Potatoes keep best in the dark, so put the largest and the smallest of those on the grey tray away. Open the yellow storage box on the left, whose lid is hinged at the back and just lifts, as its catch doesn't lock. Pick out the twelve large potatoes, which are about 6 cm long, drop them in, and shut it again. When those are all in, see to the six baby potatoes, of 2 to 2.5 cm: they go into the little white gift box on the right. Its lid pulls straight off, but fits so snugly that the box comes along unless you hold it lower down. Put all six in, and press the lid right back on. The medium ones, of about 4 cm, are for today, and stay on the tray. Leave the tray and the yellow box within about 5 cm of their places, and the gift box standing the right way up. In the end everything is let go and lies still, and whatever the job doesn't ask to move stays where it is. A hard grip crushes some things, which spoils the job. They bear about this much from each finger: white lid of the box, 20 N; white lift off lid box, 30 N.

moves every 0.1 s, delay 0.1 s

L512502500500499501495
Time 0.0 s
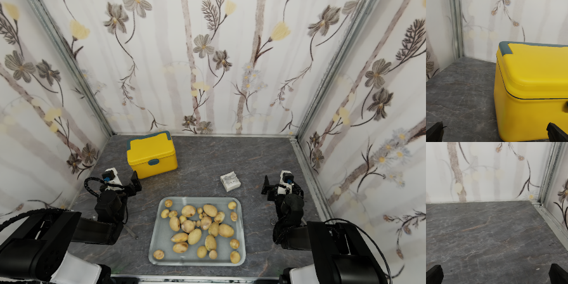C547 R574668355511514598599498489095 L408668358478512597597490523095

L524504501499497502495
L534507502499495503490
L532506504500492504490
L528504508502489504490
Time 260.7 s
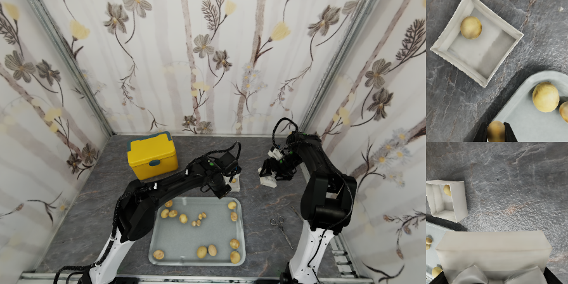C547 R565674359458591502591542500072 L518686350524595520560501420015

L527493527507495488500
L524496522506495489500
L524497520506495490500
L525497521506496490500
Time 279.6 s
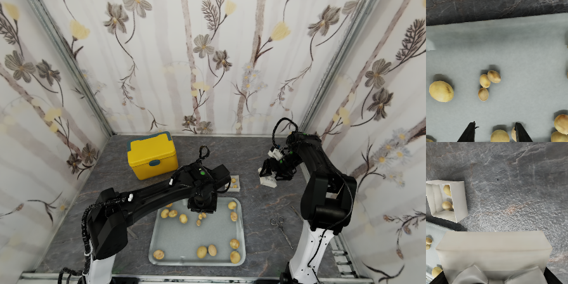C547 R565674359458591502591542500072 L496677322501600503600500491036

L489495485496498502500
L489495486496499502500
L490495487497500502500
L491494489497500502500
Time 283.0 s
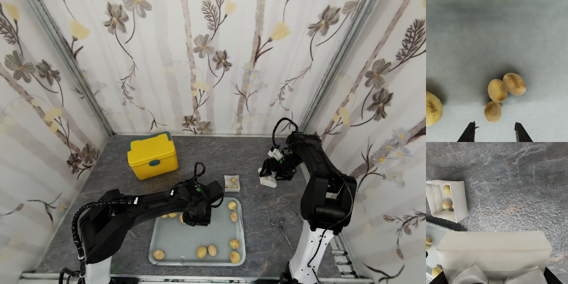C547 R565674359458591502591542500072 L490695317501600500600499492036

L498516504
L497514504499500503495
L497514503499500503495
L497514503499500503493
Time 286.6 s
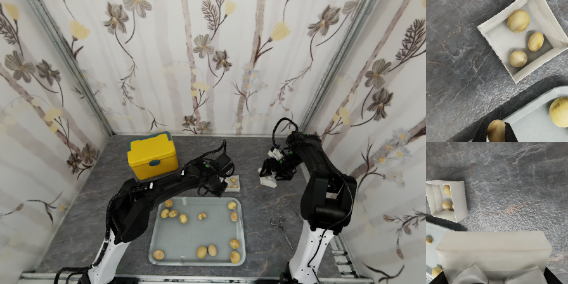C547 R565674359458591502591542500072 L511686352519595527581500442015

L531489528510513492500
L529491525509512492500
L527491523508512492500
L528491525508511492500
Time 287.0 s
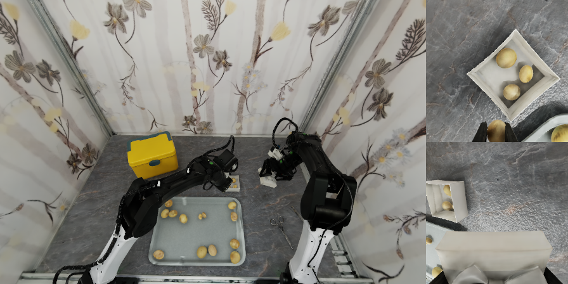C547 R565674359458591502591542500072 L518687359525592531573503432015

L523491522507509492500
L518494518505507493500
L514496514504505493500
L513497514504503493500
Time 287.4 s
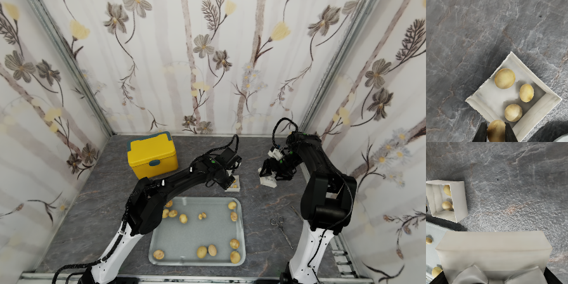C547 R565674359458591502591542500072 L521689363528590532569504427015

L512497513504502493500
L511498512503502494500
L510501512502502494500
L509503511502502495500
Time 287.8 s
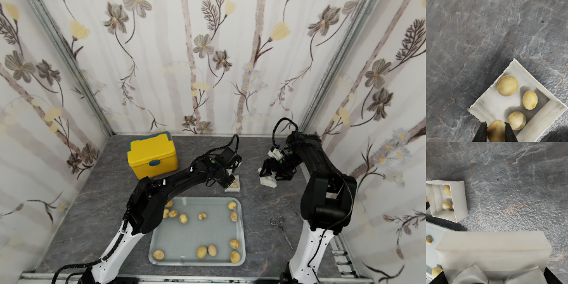C547 R565674359458591502591542500072 L522690365530590533568504427015

L510499510502502494500
L510496509502502495500
L509496508502502495500
L509496508502501495500
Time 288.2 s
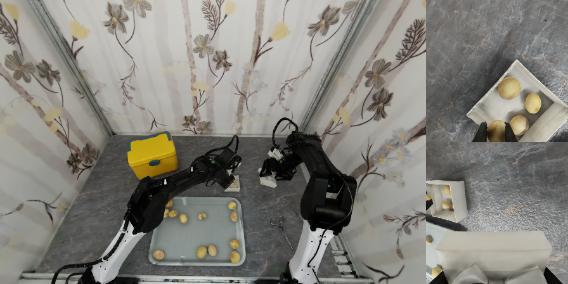C547 R565674359458591502591542500072 L522691365530589533568504426015

L509496508502501495500
L509496508502501495500
L508496507502501495500
L506496505501501497500
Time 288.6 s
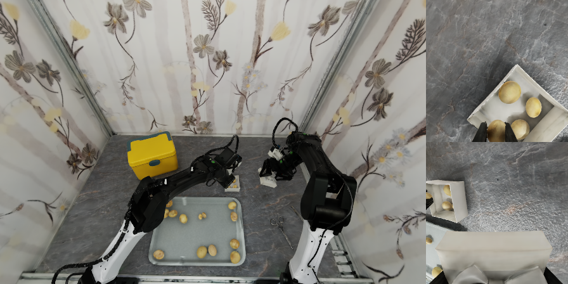C547 R565674359458591502591542500072 L523691366532589533568503426015

L504495502501501498514
L503495501501501499508
L501496499
L501496499
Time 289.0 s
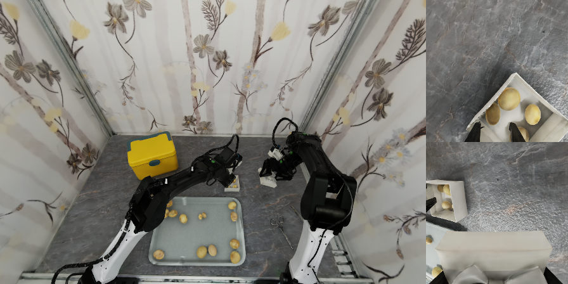C547 R565674359458591502591542500072 L524691367534588534567502426025

L500496499
L500496499
L500496499
L500497499
L500497499
L500497499
L500497500
L500497500
L500497500
L500497500
L500497500
L500497500
L500497500
L500497500
L500497500
L500497500
L500497500
L500498500
L500498500
L500497500
L500498500
L500498500
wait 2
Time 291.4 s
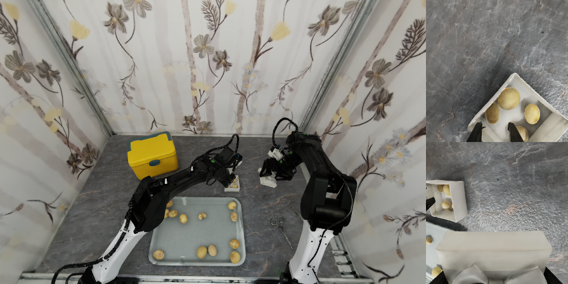C547 R565674359458591502591542500072 L524691367534588534567503426023

hold
hold
L498488497497500502519
L496476495495501505519
L490474485493501507511
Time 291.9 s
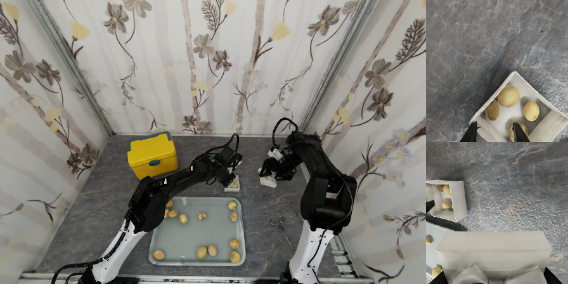C547 R565674359458591502591542500072 L524684368534588534567503426042

L482491473490501510500
L469521458484502516500
L466523452483502517500
L469511453486502514500
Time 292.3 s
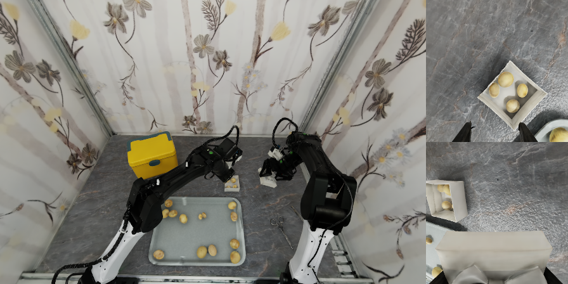C547 R565674359458591502591542500072 L519679363528592529566503425043

L473501455488502512500
L474498457489502511500
L473501458489502511500
L471506457488502512500
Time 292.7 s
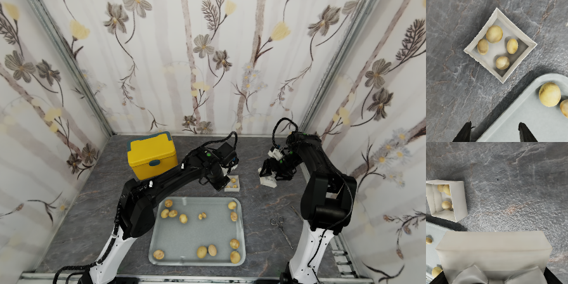C547 R565674359458591502591542500072 L511676349518597518564502423043

L470507457488501513500
L478508468490501510500
L480507471491501509500
L481507473492500509500
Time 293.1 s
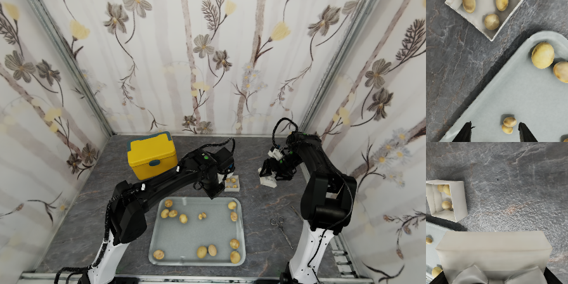C547 R565674359458591502591542500072 L505675340511599511563502422043

L480507472492500509500
L484506476493500508500
L486505479493500507500
L487506482494499506500
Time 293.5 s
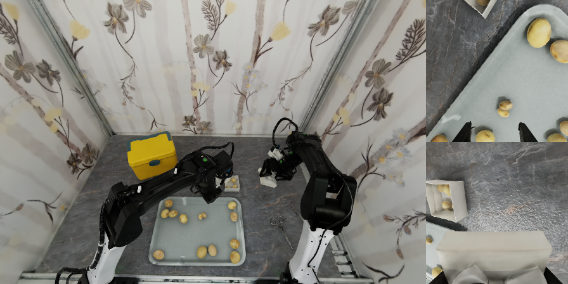C547 R565674359458591502591542500072 L501675335507599507561502421043

L486507483494499506500
L487507483494499506500
L489507484494499506500
L489507483494499506500
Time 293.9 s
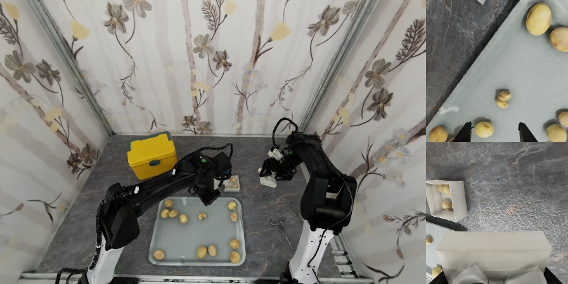C547 R565674359458591502591542500072 L499674332504600505561502421043

L489507483494499506500
L490507485494499505500
L492507488495499505500
L493508490496499504500
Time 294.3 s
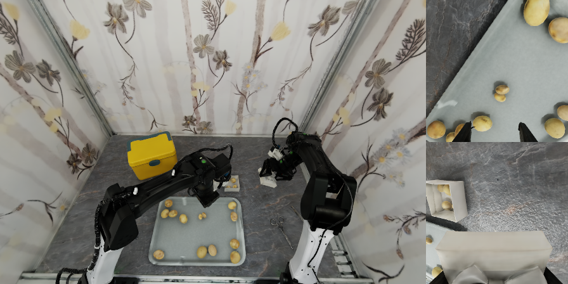C547 R565674359458591502591542500072 L498674330502600504561501420043

L493508491496499504500
L493508491496499504500
L494508492496499504500
L495507493497499503500
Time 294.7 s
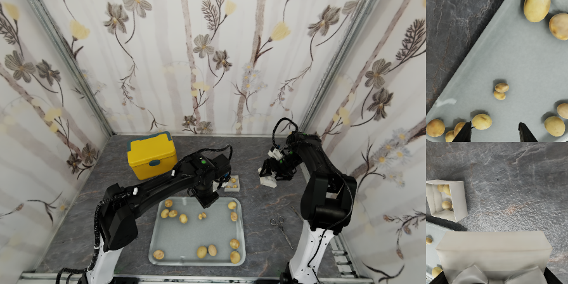C547 R565674359458591502591542500072 L497674329501600503561501421043

L497505495497499503500
L498504497
L499503499
L501502501
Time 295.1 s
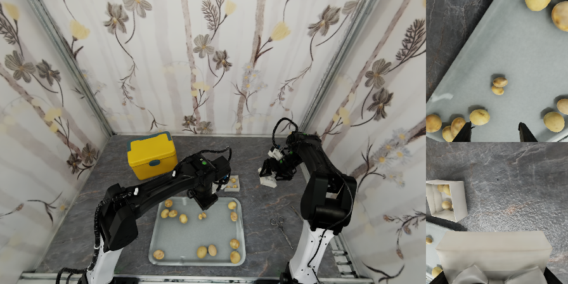C547 R565674359458591502591542500072 L496675328499600500561501421043

L501502502
L502502502
L502502502
L502503502
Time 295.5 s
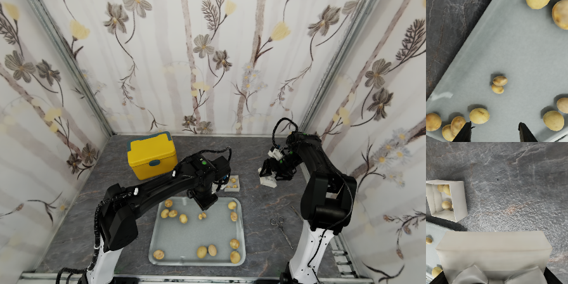C547 R565674359458591502591542500072 L496675328499600500561501421043

L501504501
L501504501
L501502501
hold
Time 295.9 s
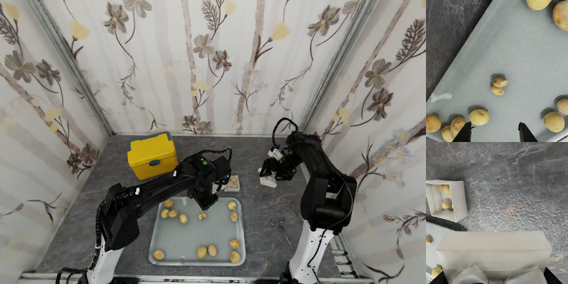C547 R565674359458591502591542500072 L496676328498600499561501421043

hold
hold
L500509498
L499519495
L499531494
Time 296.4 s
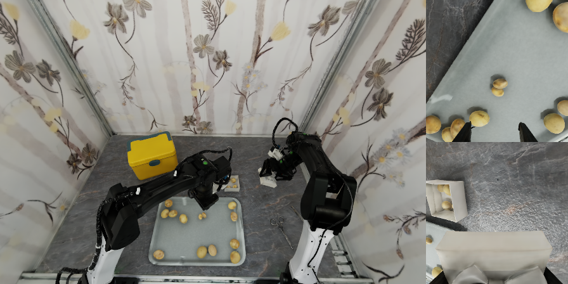C547 R565674359458591502591542500072 L496677328498600500561501421043

L499536493
L503531498503500497500
L504527501503500496500
L505521503504500496500
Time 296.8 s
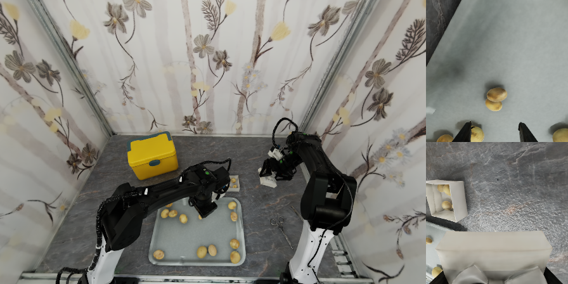C547 R565674359458591502591542500072 L494689325496600497561500421043

L504512504503500496500
L503511503502500498500
L501511502
L499514500
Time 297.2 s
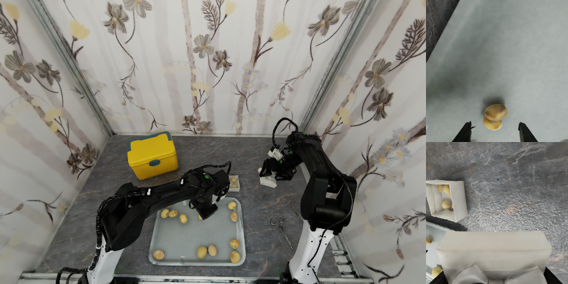C547 R565674359458591502591542500072 L496693326500600500561500421043

L497516498
L496517497
L496516498
L496516498
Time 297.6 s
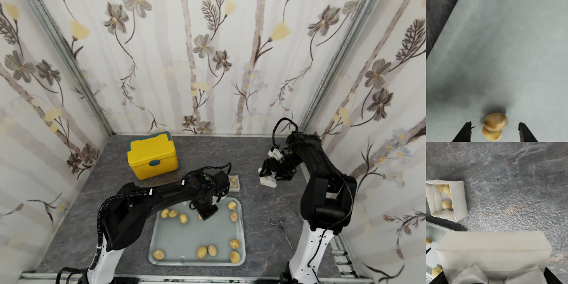C547 R565674359458591502591542500072 L496695326500600500561500421043

L496514498
L496512498
L496509498
L495508497500499501495
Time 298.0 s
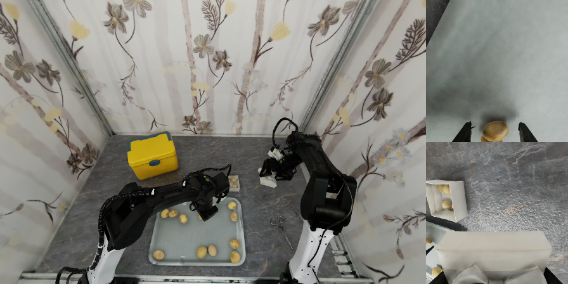C547 R565674359458591502591542500072 L497698326500600500561500421043

L495507497500499501495
L495507497500500502493
L497503498500500501493
L499501500500500500493
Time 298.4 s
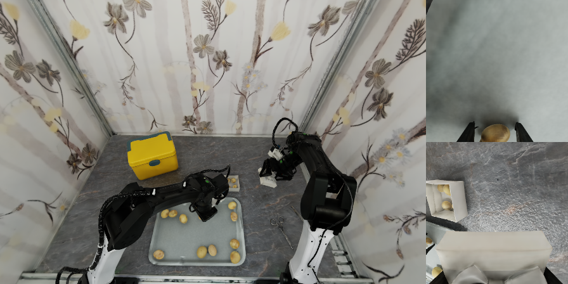C547 R565674359458591502591542500072 L496699326499600500561500421035

L499501499500500500493
L499500499500500500493
L499499500500500500493
L500498500500500500493
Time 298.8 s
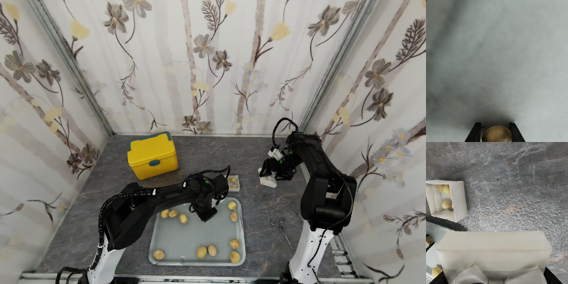C547 R565674359458591502591542500072 L496700325499600499561500421023

L500498500500500500493
L500498500500500500493
L500498500500500500495
L500498500500500500506
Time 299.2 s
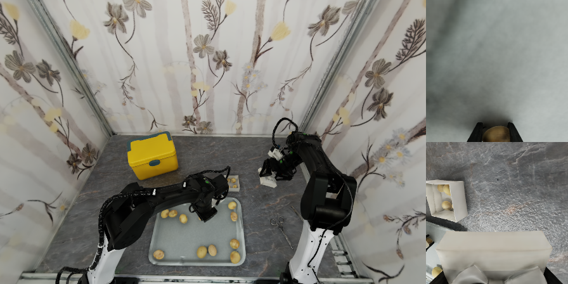C547 R565674359458591502591542500072 L496700325499600499561500421022

hold
hold
hold
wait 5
L501499501
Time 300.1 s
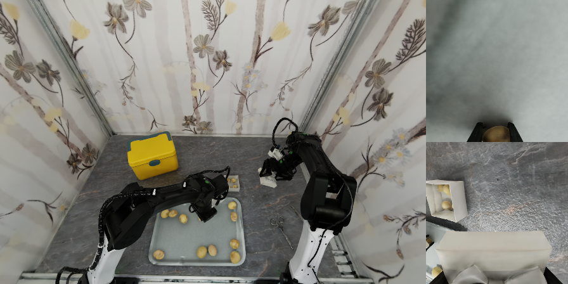C547 R565674359458591502591542500072 L495700325499600499561500421022

L502499502
L502498502
L502498502
L502499502
L502499502
L501499501
L501499501
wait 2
L501486501502500499500
L501471501503501498500
L505455508506502494500
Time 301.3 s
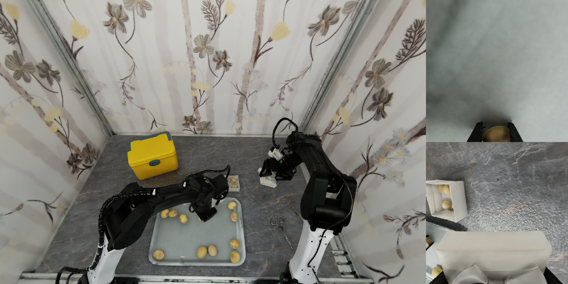C547 R565674359458591502591542500072 L495699325499600499561500421022

L508444514509503492500
L513456525510503491500
L516474531510503493500
L516493536508503495500
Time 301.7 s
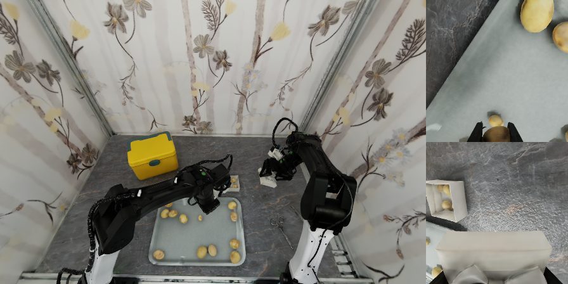C547 R565674359458591502591542500072 L501684330510599508560501420022

L516504540508503496500
L519512541508504496500
L521515541508504496500
L525513541509504494500
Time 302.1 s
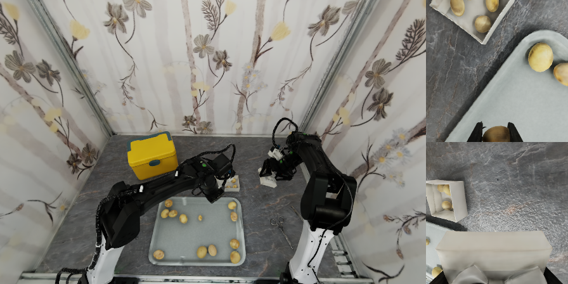C547 R565674359458591502591542500072 L507681341517597516558503419022

L529511542509504493500
L531511540510504493500
L531512539509503493500
L522513527507503495500
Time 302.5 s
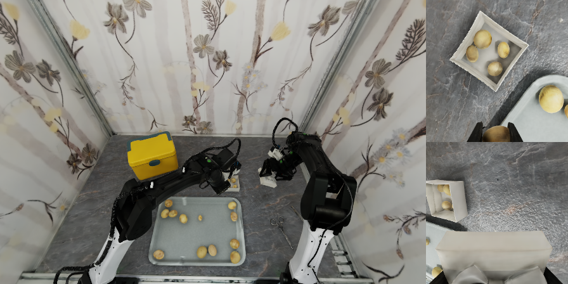C547 R565674359458591502591542500072 L516682352525594523556505418022

L519514525506502496500
L517514523505502496500
L519514525506502496500
L515515521505502497500
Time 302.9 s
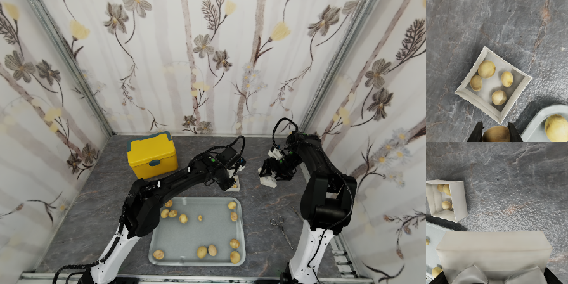C547 R565674359458591502591542500072 L523683359531591529555507417022

L510518516503502498500
L507519513
L505520512
L504520511
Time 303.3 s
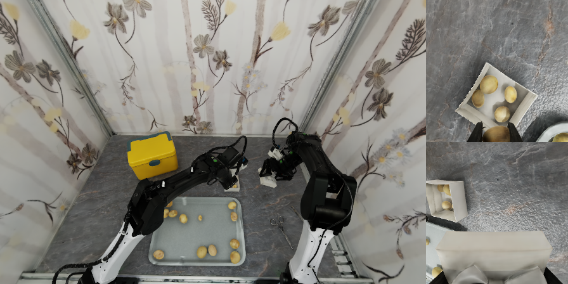C547 R565674359458591502591542500072 L525685361533590530555508417022

L504520511
L504519511
L504520510
L503517509
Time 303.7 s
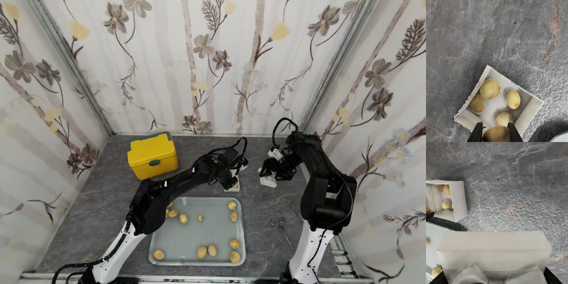C547 R565674359458591502591542500072 L526688362533590530554508417022

L503515508
L502513508
L502513507
L501513507
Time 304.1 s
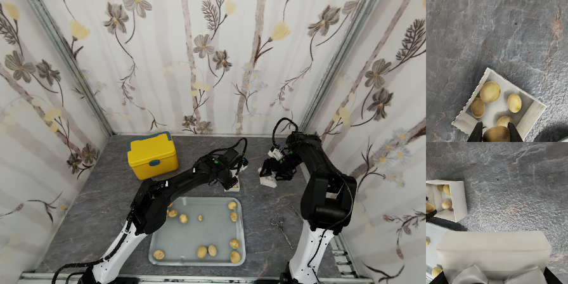C547 R565674359458591502591542500072 L526689363533589530554508417022

L501513507
L501511506
L501507503
L502501501
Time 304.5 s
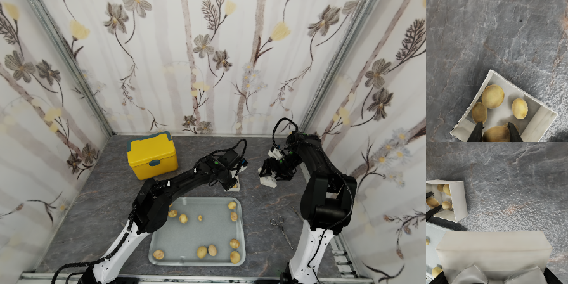C547 R565674359458591502591542500072 L526692364532590530554509416022

L502497500501500499514
L501497500501500499508
L501497499
L500498498
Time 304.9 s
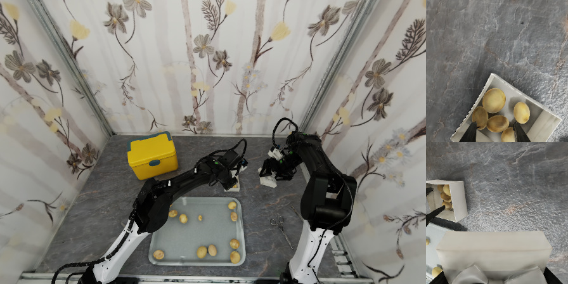C547 R565674359458591502591542500072 L527692365533589531554509416032

L499499498
L499499498
L499499498
L499499498
L498499498
L498499499
L499497500
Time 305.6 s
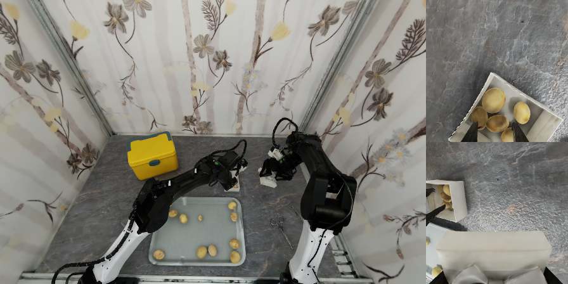C547 R565674359458591502591542500072 L526693365533589531554509416031

L501494500
L501494501
L501494501
L501494501
L501494501
L501495501
L501496500
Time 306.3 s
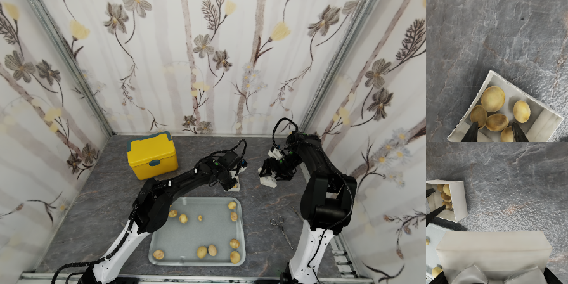C547 R565674359458591502591542500072 L526693364533589531554509416031

L501497500
hold
hold
hold
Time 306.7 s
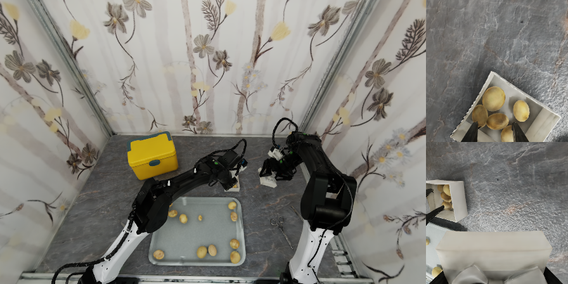C547 R565674359458591502591542500072 L526692365533589531554509416031

hold
L500492500499496500500
L499483500497491500500
L494474493494484500505
L488474485492479501505
L481492476489480505500
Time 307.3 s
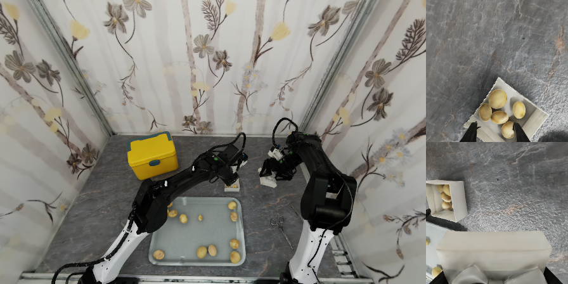C547 R565674359458591502591542500072 L527684365534588533561506421034

L479499474488482506500
L480501476489484506500
L479503478489484507500
L474503472488481507500
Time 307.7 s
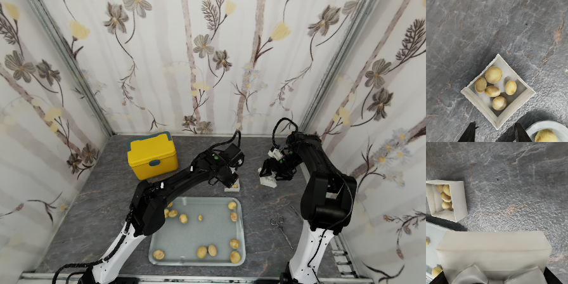C547 R565674359458591502591542500072 L523681359526592529573501432035

L471502465488478507500
L468499459487475507500
L468497459488474506500
L468499460487473506500
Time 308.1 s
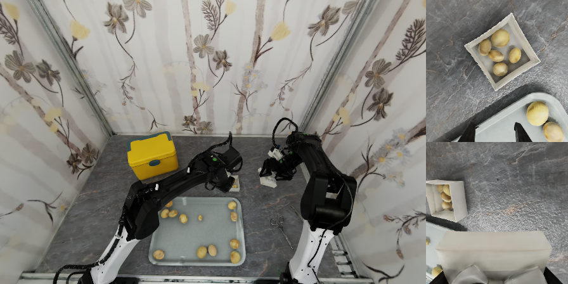C547 R565674359458591502591542500072 L515679349517596523585497447035

L465504460486473507500
L465505460486472508500
L467505460486474508500
L475505468489480506500
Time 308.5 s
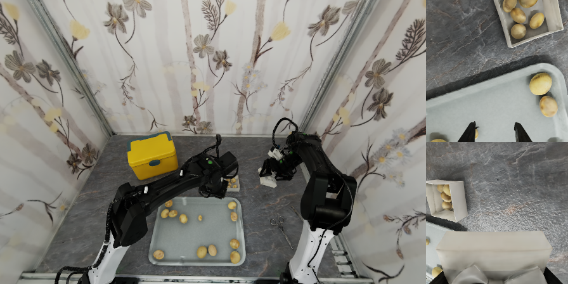C547 R565674359458591502591542500072 L507676339509598516595496471035

L478505471490482506500
L480505473490484506500
L480506473490486506500
L481506475491488506500
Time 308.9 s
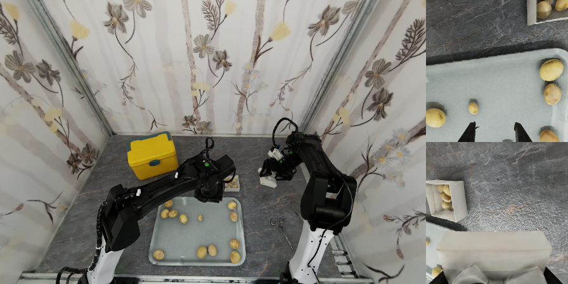C547 R565674359458591502591542500072 L502675332505599510599496487035

L484506479492491505500
L486506482493492505500
L486507483493493505500
L486508482493493506500
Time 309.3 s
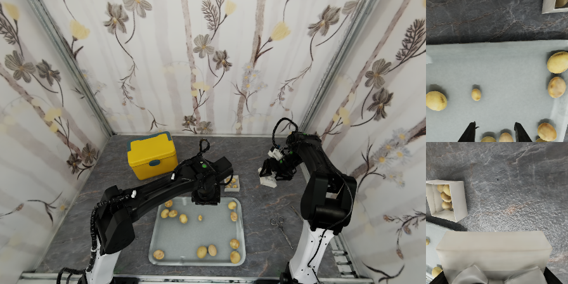C547 R565674359458591502591542500072 L500674329504600507600496496035

L485507482493494506500
L486506482493494506500
L486506483493495506500
L488507486494496506500
